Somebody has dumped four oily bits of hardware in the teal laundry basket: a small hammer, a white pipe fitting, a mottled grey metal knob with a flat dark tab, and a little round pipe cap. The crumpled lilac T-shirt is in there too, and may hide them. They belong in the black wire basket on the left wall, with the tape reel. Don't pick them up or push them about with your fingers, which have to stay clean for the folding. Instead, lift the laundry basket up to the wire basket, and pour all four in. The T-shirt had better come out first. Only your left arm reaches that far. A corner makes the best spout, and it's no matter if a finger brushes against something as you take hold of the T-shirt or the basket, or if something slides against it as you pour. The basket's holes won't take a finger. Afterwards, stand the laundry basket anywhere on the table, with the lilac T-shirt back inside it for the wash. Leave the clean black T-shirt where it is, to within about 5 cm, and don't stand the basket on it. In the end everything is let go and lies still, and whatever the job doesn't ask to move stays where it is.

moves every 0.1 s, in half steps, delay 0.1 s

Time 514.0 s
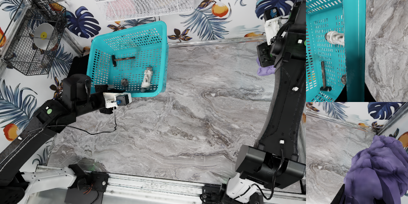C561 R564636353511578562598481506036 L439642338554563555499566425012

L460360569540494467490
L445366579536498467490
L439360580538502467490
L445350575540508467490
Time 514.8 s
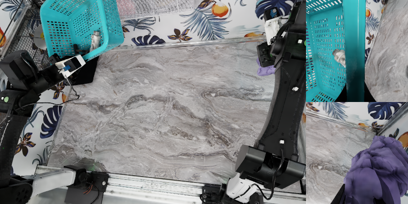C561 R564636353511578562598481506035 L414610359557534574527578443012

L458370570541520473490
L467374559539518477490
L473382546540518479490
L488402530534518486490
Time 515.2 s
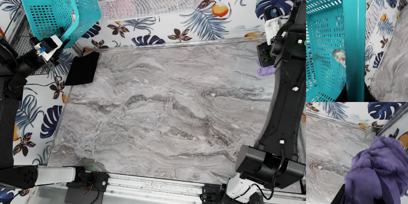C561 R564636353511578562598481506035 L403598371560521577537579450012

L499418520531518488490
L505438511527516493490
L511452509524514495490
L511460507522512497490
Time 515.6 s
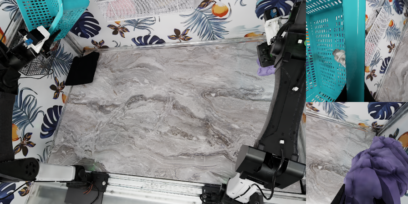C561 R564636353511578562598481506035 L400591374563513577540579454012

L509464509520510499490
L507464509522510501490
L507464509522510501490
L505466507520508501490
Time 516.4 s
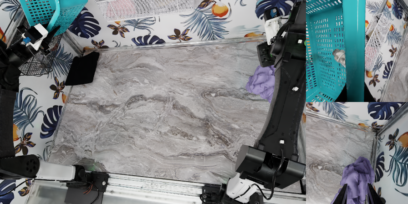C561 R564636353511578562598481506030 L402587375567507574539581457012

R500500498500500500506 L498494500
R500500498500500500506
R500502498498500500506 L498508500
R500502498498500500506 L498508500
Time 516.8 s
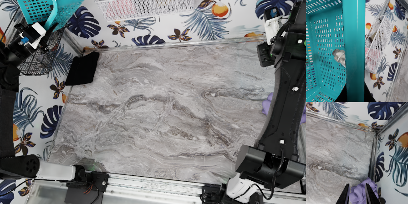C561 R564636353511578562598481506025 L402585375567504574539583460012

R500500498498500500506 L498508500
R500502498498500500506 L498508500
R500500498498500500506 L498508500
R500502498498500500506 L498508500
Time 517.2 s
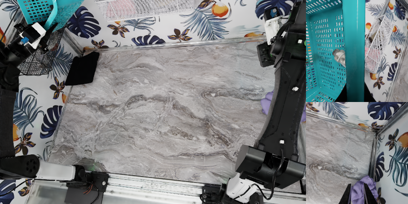C561 R564636353511578562598481506019 L402585375567504574539583460012

R500500498500500500506 L498508500
R500500500500500500506 L498508500
R500500500500500500506 L500508500
R500500500500500500506 L500506498
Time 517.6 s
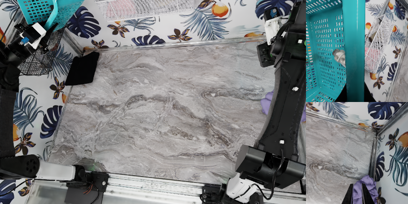C561 R564636353511578562598481506013 L402585375567504574538583460012

R500500500500500500506
R500500500500500500506
R500500500500500500506
R500500500500500500506 L500496498
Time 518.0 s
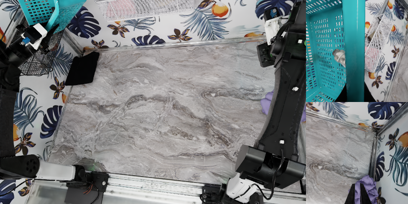C561 R564636353511578562598481506008 L402586375567505574539583459012

R500500500500500500506 L500496498
R500500500500500500506 L500496498
R500500500500500500506 L500496498
R500500500500500500506 L500496498
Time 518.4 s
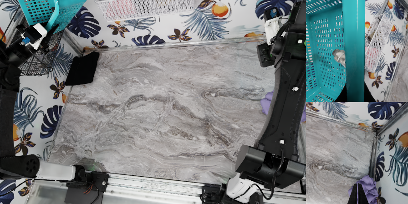C561 R564636353511578562598481506002 L402586375567505574539583459012

R500500500500500500506 L500496498
L500496498
L500496498
L496496500
L491496505502500498490
L480496515505500495490
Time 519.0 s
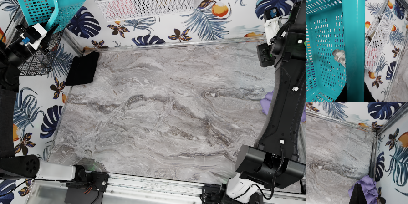C561 R564636353511578562598481506000 L401586375567505574539583459012

L470494522509500493490
L460494533513502488490
L455492542514504486490
L450492551516506486490
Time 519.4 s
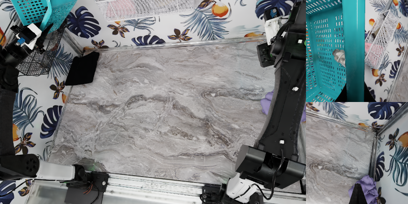C561 R564636353511578562598481506000 L395585377565501576542583463012

L447498559516506484490
L445506563516508482490
L447512561514508480490
L450510551514508480490
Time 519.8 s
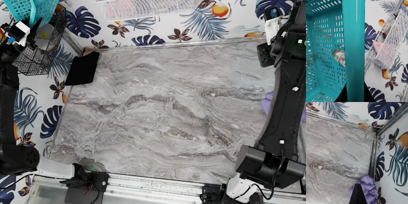C561 R564636353511578562598481506000 L385583383565489575547583472012

L456504538514508480490
L464498521513510478490
L471494510515510478490
L476496503515510478490
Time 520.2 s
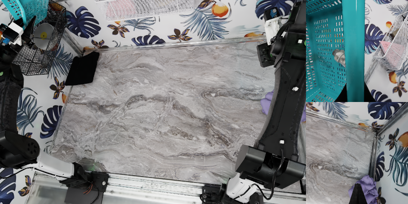C561 R564636353511578562598481506000 L378582387566477572553581477012

L478500503513508476490
L477506507511506474490
L475510511507504473490
L474514517504502471490
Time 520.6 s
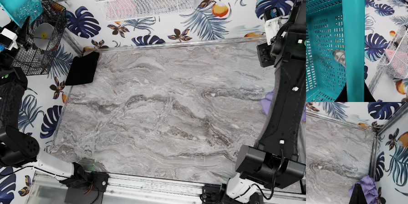C561 R564636353511578562598481506000 L377579382568465564557581484012

L470516522502500469490
L471518526504496467490
L468520532504492465490
L466520536503490461490
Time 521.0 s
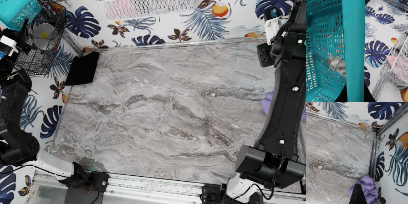C561 R564636353511578562598481506000 L378578378570457557558581489012

L465520543501488460490
L465520545499488460490
L469520546497488462490
L468522552492490465490
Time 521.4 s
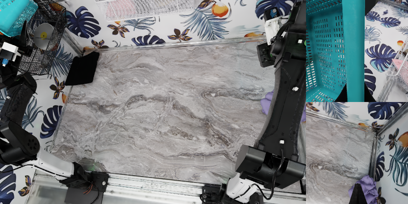C561 R564636353511578562598481506000 L378577375567447553562578499012

L467528559486492466490
L462534565480492466490
L463542573474494469490
L464550583466496470490
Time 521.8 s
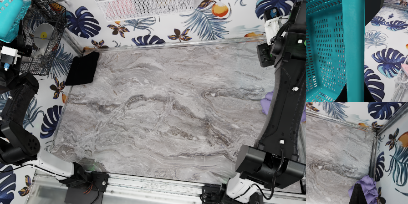C561 R564636353511578562598481506000 L379574371564439547565576510012

L465558593458498471490
L468562595454500473490
L471560586455502477490
L478546567462502483490
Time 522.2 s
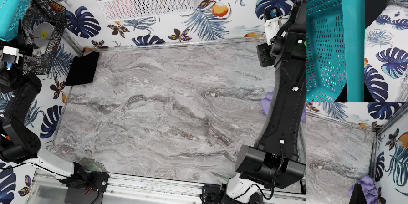C561 R564636353511578562598481506000 L376576375559436549569571510012

L489526542472502489490
L497510521483502496490
L501502508492502501490
hold
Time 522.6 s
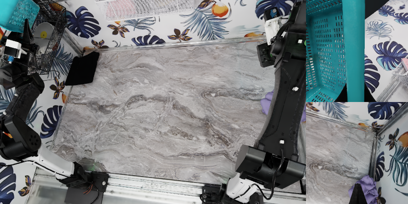C561 R564636353511578562598481506000 L374581382554439558575567500012

L505496495
L507492491
L507492489504500503490
L507492489504500503490
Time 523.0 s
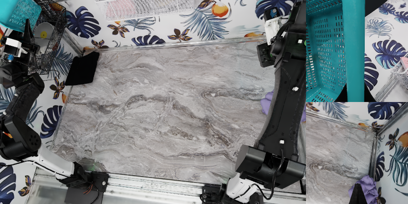C561 R564636353511578562598481506000 L373582383554440559575566498012

L507492489504500503490
L507492489504502503490
L505492489
L505492491
L503490492
L501492494
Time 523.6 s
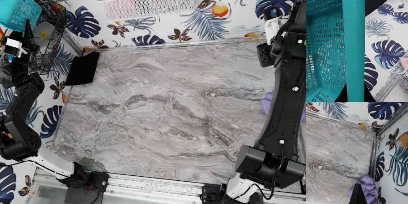C561 R564636353511578562598481506000 L374582383555441559574567498012

L501492494
L501492496
L500492496
L500494498
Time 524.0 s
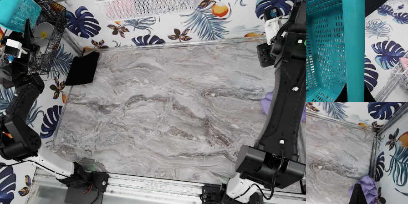C561 R564636353511578562598481506000 L374582382556440558574567498012

L500496498
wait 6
L506502499496500502490
L512502497495500505490
L529504490487500512490
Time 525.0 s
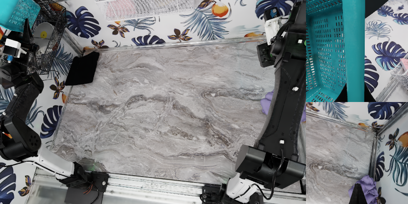C561 R564636353511578562598481506000 L374580382556440558574567499012

L545510486482500516490
L564522484473502524490
L575532487464502531490
L580546494456500534490
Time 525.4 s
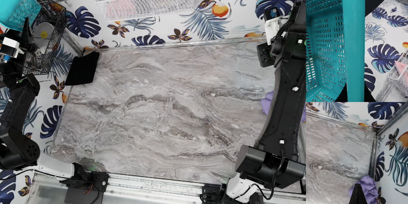C561 R564636353511578562598481506000 L382576375561447559568573495012

L581556500452500536490
L554562515459498527490
L552570516459498527490
L554572509459498529490
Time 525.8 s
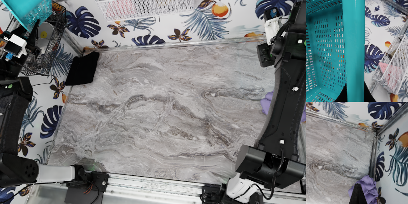C561 R564636353511578562598481506000 L395576370569467564556581482012

L545562504467498524490
L549556486473500526490
L545556476477498527490
L543554476479498525490
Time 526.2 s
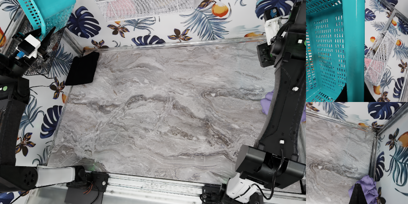C561 R564636353511578562598481506000 L404584367573486567546582466012

L545560470483500524490
L540566469485502524490
L542574467485502524490
L530564480488502520490
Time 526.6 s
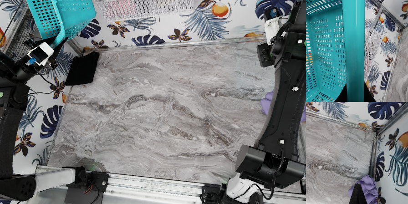C561 R564636353511578562598481506000 L412590360575501566537583458012

L530574482486502520490
L532578482486502520490
L543588472482504520490
L535568477488506516490
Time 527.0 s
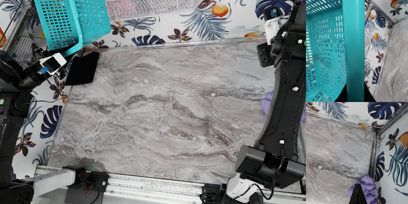C561 R564636353511578562598481506000 L417598354575512565529582451012

L533564476490506517490
L535566475490504517490
L544576466488506520490
L537562475490506515490
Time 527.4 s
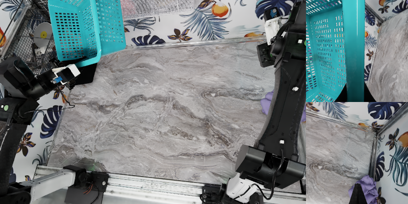C561 R564636353511578562598481506000 L423607348575523562521580444012

L534562480490506517490
L536564479490504517490
L547576470488506520490
L537562477492506515490
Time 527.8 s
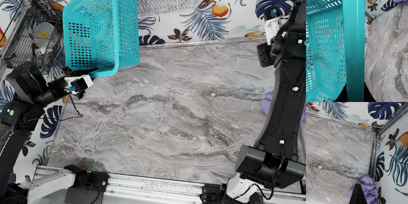C561 R564636353511578562598481506000 L429615342574534558512578438012

L534562486492504515490
L537566489492504517490
L546576484490506519490
L539562489492506515490
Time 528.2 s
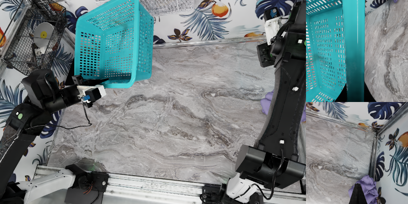C561 R564636353511578562598481506000 L435624336572544554504575434012

L538570499492504515490
L543580507490502517490
L553598505487504522490
L547580506490506517490
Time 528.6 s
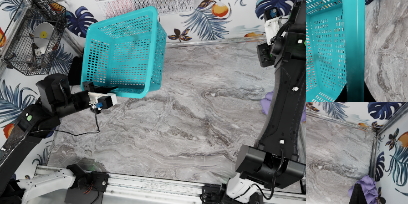C561 R564636353511578562598481506000 L440632333569553550496572431012

L543580509490504517490
L543580509490502517490
L555592505488504520490
L547580506490504515490
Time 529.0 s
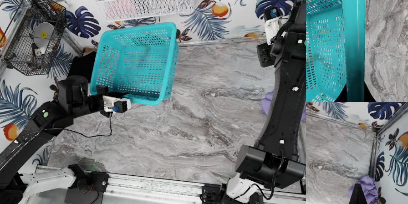C561 R564636353511578562598481506000 L445642332564562546487567427012

L543584507488502516490
L545584506490502515490
L555594503486504520490
L547580504490504515490
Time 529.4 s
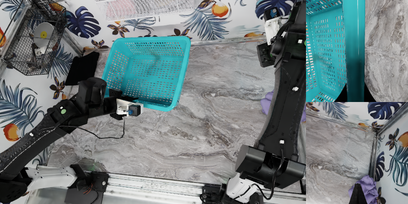C561 R564636353511578562598481506000 L451652331558571541479561424012

L545576504490502513490
L547570504492502513490
L557578503490504515490
L551566506491504511490
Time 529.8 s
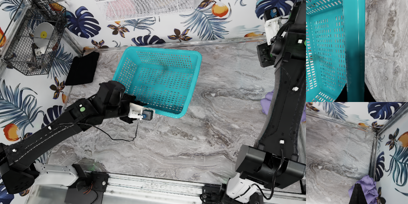C561 R564636353511578562598481506000 L456664330550579535471554421012

L547568504491502511490
L545568504491502511490
L551574504492502513490
L547584502490502513490
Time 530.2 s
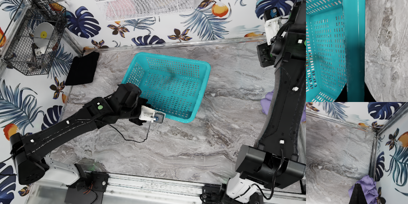C561 R564636353511578562598481506000 L462674329544584531465548419012

L536580499491502511490
L531568502493500507490
L527554507
L527546507498500500490
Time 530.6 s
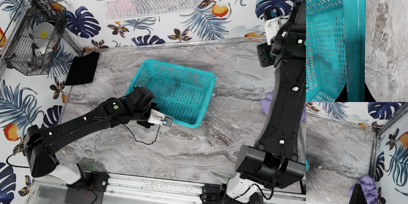C561 R564636353511578562598481506000 L465684328538589526461541418012

L523544505
L519546504
L516548502
L512552500
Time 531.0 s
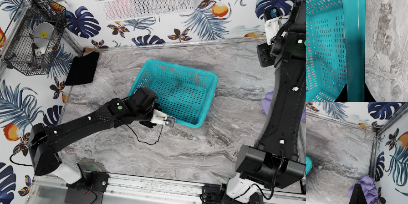C561 R564636353511578562598481506000 L468686329539588527461542418012

L508558497495500505490
L503562496493500505490
L501558494493500505490
L501552494495500505490
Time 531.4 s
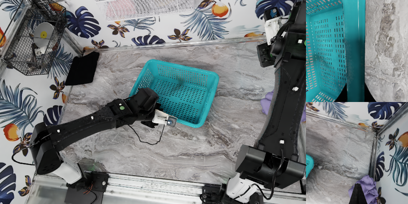C561 R564636353511578562598481506000 L468688329539588528461543418012

L503546494494500503490
L503542496494500503490
L503544496494500503490
L501544494495500505490
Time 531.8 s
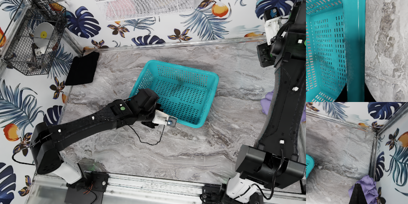C561 R564636353511578562598481506000 L469688329539588528461543418012

L499540494495500505490
L499524494
L497512494
L495510495
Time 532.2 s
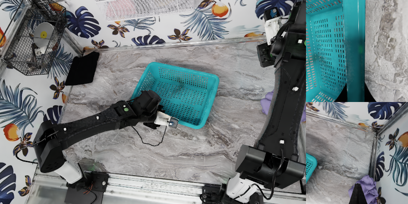C561 R564636353511578562598481506000 L469692329539588527461542418012

L493510495
L493510495
L493508495
L493508495
L493508495
L493508495
L493508495
L493508495
L493508495
L493508495
L493508495
L493508495
L494508497
L494508497
L496506497
L496506497
R497506494498502498540 L498504498498500502540
R495512489498504496540 L498502496498500502540
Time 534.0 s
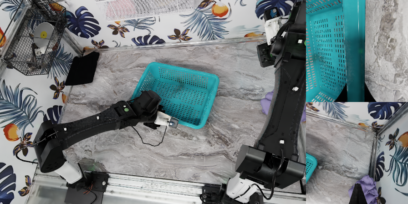C561 R564636353511578562598481506009 L469693329538589527461542418017

R488526471493508493540 L498494498500502500533
R484532456490512487540 L509472505505500491506
R477526444492516481540 L509450505506500487500
R476522440495520476525 L504434503508500487500
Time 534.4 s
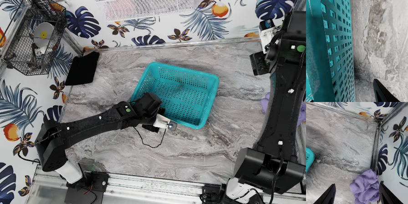C561 R563644348515583554598479505076 L466697327532592523459535416054

R486516449497520478510 L506428503508500485500
R492522449495524478500 L496406502510500483500
R493528446495526476500 L488390500510498483500
R492528449494524481500 L488392501510498483500
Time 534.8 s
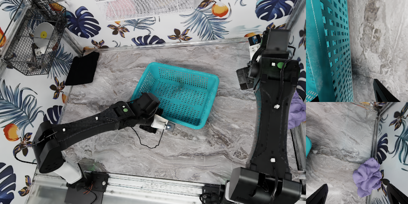C561 R558650339526584547595470501093 L463694325530593522458534416054

R492522455496522482500 L472394505510494483500
R499514460500520482500 L459398511510488485500
R499514462500518484500 L456404516510486485500
R500508470500514488500 L442414523510480485500
